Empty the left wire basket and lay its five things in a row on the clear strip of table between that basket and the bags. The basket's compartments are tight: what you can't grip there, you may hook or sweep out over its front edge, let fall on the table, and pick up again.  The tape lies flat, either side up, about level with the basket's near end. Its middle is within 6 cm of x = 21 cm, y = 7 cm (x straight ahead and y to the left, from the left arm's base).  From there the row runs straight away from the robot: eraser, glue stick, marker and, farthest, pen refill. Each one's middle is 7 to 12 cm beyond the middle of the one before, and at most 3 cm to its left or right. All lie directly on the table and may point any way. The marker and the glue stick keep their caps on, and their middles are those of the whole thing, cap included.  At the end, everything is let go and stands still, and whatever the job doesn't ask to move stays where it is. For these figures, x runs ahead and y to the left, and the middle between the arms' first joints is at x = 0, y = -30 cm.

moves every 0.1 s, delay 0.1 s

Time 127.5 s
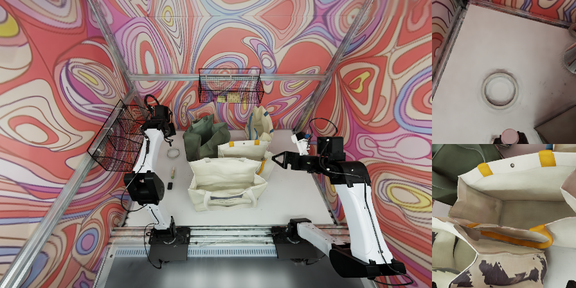C551 R568639342444561556582551526093 L430659399479579557595502532008

L503520488492507496493
L502518490493506497493
L501514492495505498493
L501514493495504498493
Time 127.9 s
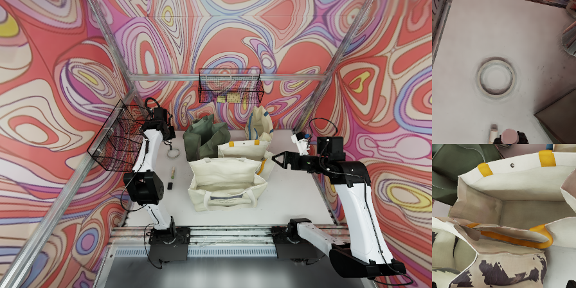C551 R568639342444561556582551526093 L431663397485584553596501526008

L500515493495503498493
L500515493494503498493
L499517493494503498493
L500518493493503498493
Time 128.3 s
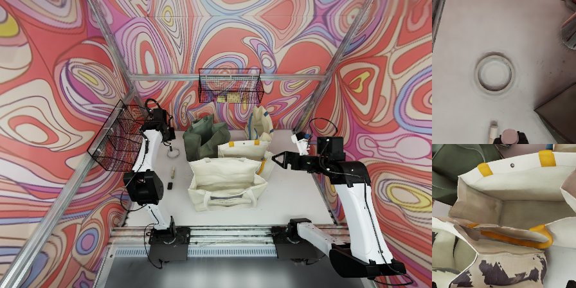C551 R568639342444561556582551526093 L431665396487585551597500524008

L499516494494503498493
L499514494495502499493
L499511495497501499493
L499509495497501499493
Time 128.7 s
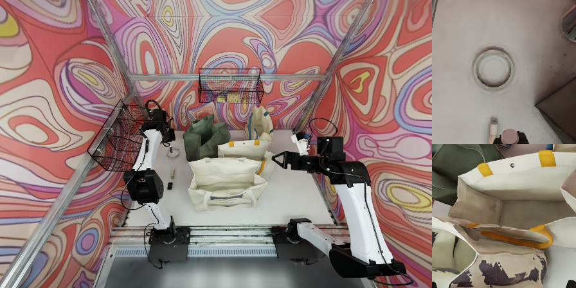C551 R568639342444561556582551526093 L431667395489587549598500522008

L499508496
L499506496
L499506496
L500505497
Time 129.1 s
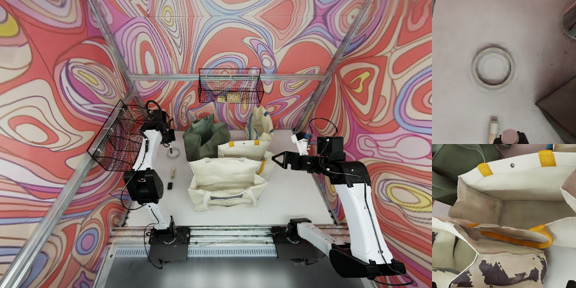C551 R568639342444561556582551526093 L431668395490587547598500521008

L500502498
hold
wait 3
L499504500500497499493
L498509500499493497493
